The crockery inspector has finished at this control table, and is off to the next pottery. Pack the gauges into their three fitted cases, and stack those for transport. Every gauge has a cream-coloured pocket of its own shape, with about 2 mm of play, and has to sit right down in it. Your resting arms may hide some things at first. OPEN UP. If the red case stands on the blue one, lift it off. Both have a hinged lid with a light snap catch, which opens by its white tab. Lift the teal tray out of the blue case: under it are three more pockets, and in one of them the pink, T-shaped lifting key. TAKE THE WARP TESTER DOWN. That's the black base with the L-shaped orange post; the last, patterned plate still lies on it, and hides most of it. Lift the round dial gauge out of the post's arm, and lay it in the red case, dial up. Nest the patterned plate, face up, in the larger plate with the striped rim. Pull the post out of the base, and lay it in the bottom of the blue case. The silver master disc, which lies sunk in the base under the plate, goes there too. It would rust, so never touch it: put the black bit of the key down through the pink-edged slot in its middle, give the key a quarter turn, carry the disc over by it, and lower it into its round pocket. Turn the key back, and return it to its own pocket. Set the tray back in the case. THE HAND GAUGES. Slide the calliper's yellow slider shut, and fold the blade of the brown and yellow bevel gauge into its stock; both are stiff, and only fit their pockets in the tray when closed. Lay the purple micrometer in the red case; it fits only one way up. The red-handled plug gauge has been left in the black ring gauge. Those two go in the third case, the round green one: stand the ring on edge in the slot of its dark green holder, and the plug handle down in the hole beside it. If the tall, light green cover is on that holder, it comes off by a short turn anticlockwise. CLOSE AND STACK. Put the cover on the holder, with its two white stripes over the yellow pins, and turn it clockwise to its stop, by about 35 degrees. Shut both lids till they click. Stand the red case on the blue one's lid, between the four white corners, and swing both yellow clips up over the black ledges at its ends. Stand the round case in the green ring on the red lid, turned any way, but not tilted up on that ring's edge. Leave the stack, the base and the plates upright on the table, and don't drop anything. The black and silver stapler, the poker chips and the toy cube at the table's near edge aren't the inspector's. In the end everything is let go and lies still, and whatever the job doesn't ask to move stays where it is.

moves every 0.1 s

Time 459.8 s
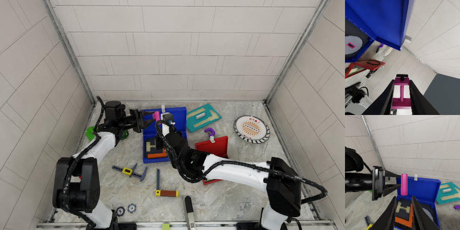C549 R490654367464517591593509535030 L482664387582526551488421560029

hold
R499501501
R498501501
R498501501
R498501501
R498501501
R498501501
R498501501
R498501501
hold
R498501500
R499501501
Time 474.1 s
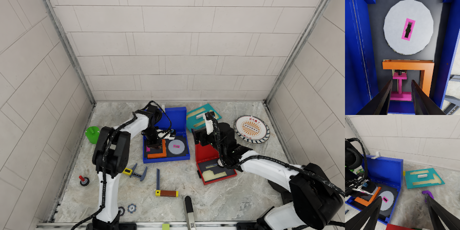C549 R536678383462540583592506540088 L484714380523597505509503400039

R503516534492493494500 L498467504504499498500
R503516533492493494500 L497474503504499498500
R504517533492494494500 L498477504504499498500
R505519532492494494500 L498478505504499498500
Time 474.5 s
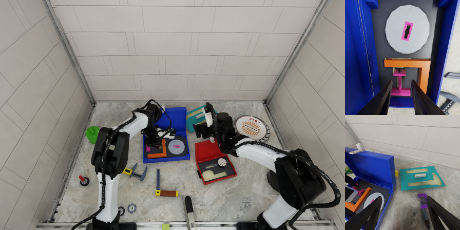C549 R539685395462550578591504542088 L483712380523597505509503400039

R505521532491494494500 L498478505504499498500
R506522532491494494500 L498479506504499498500
R506522531491494494500 L499485505503499499500
R506523529490494494500 L500493503
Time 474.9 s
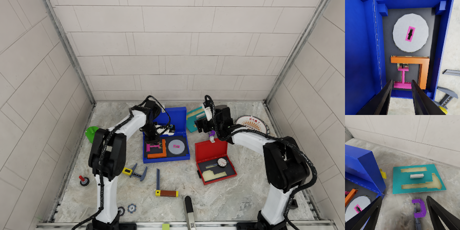C549 R542693407464559572590502544088 L483706382524597510510507401039

R506525529490494494500
R506527528489494494500 L500504498
R506529526489494494500 L500504499
R506528523490495495500 L501504500
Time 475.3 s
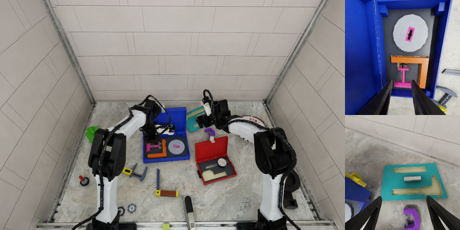C549 R545701418466567565589501546088 L483706382524597509510507401039

R505524519491495496500 L501504500
R503520515492496496500 L501504500
R501513510494496497500 L501503500
R500509508496497498500 L501503500
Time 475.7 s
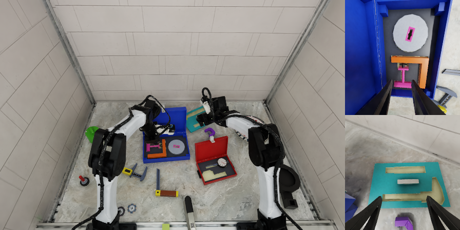C549 R547708423467573560588500548088 L483706382524597509510507401039

R500507508497497499500 L501503500
R500506509498498500500 L500503500
R501506509 L500503500
R500505508 L500503500
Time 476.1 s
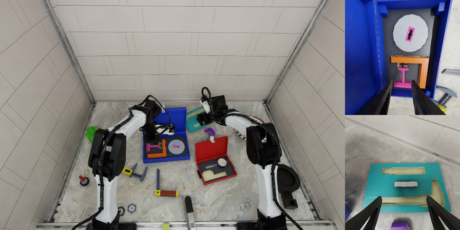C549 R548710426468574560588499548088 L483706382524597509510507401039

R499504508 L500503500
R499503508 L500503500
R499503507498499500500
R499502504
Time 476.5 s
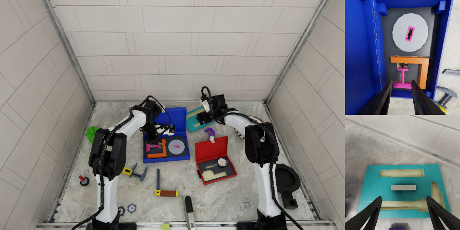C549 R548711429468574559588499548088 L483707382524597509510506401039

R499501502
hold
hold
hold
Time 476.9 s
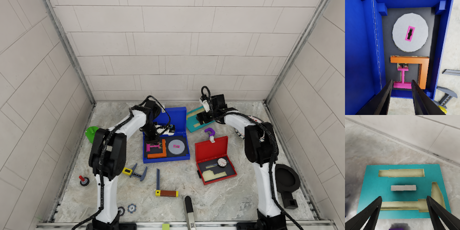C549 R548711429468574559588499548088 L483707382524597509510506401039

hold
hold
hold
hold
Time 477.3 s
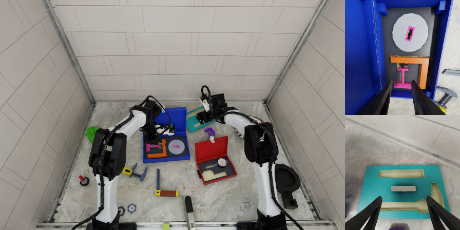C549 R548711429468575558587500549088 L483707382524597509510506401039

hold
R496505503
R493508506
R492511508
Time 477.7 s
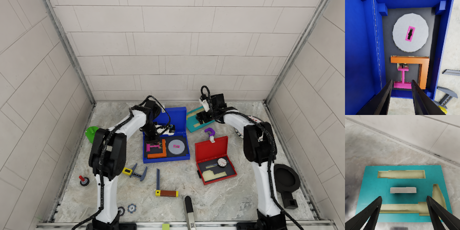C549 R548713430468575558587500549088 L483707382524597509510507401039

R494509505
R495506505
R494502505
R493501507
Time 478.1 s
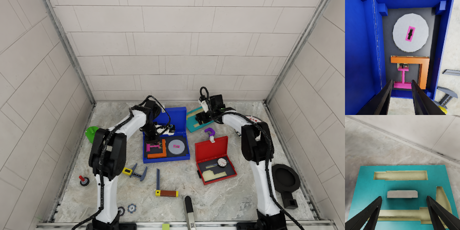C549 R547716432468575557587500549088 L483707382524597509510507401039

R493504506
R492506505
R493506503
R493503501
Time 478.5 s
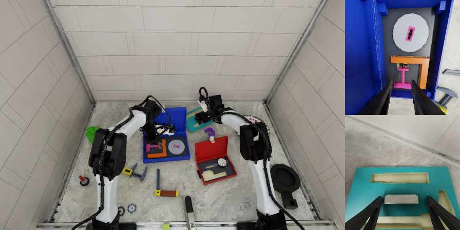C549 R547718433468575557587500549088 L483707382524597509510507401039

R494500500
R494497501
R494497501
R494497501
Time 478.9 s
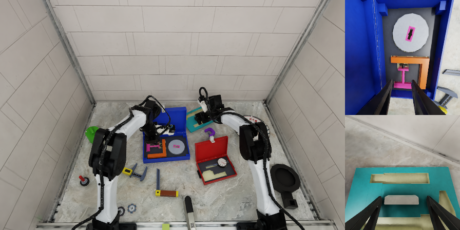C549 R546718434468575557587500549088 L483707382524597509510507401039

R494499500
R495499500
R498499501
R501499502
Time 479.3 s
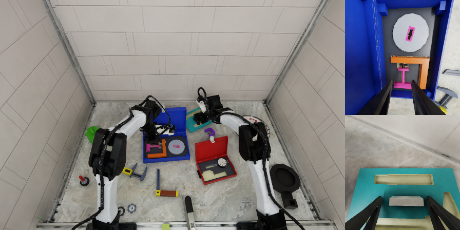C549 R544718433467575557587501550088 L483707382524597509510507401039

R503499502
R502499502
R502499502
R501499502
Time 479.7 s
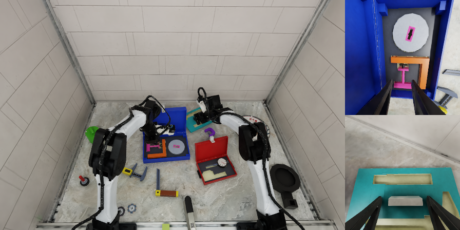C549 R545718433468575558587500549088 L483707382524597509510507401039

hold
hold
hold
hold
hold
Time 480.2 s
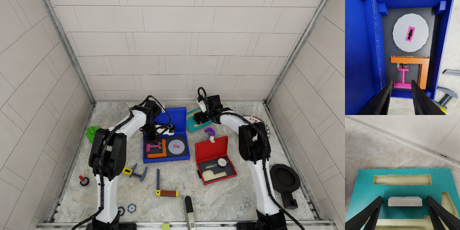C549 R545718434468575558587500549088 L483707382524597509510507401039

R501500500500499500463 L490492492499501500500
R501500500500499500463 L480484483498502500500
R501500500500499500480 L477481480498502500500
R499500499500499500491 L471473476499503500500
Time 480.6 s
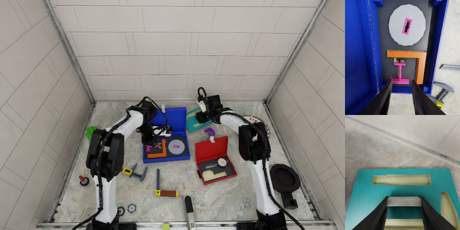C549 R545718434468575558587500549060 L478706379523597506511504401039

R499500499500499500491 L470466476501504500500
R499500499500499500491 L467466472501505499500
L475474477500504500500
L474478475499504500500
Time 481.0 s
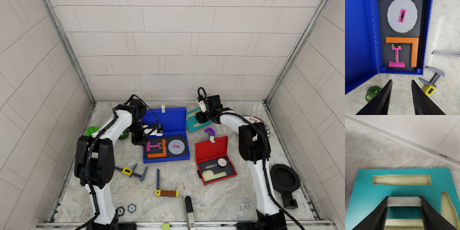C549 R545718434468575558587500549060 L469698374523597508511506401039

L472480474499505500500
L466479469499505499500
L473480475500504499500
R500496498 L474481475501504499500
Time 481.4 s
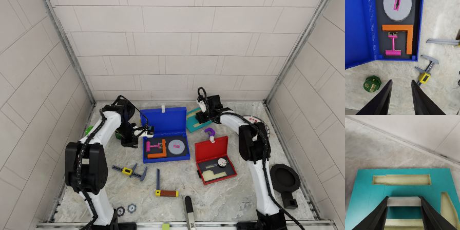C549 R545718434468575558587500549060 L459694369523597508511506401039

R500492497498500500490 L474483472500505499500
R501488496 L468484468499505499500
R501487497 L474485475500504500500
R501483497 L475485474500505500500
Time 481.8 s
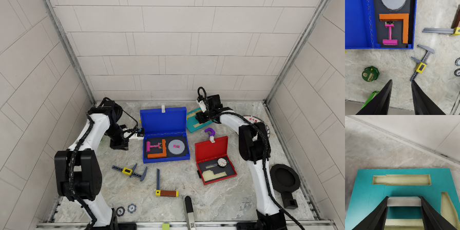C549 R545717433468576557587500549060 L449690364524597509510506401039

R500479498 L475486471499506499500
R500474498 L469485466498506499500
R500475499 L476487472499505499500
R510465504505501495490 L478486472499505499500
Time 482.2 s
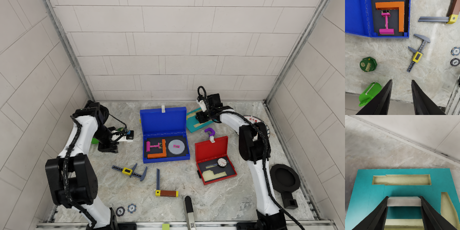C549 R545717432468577555587500550060 L439687359523597509510507401039

R520455508510502489490 L477486471499505499500
R522453510512502488490 L480487473498504499500
R525440508513504489490 L479487475499501499500
R526431505513505490490 L482486479500501499500
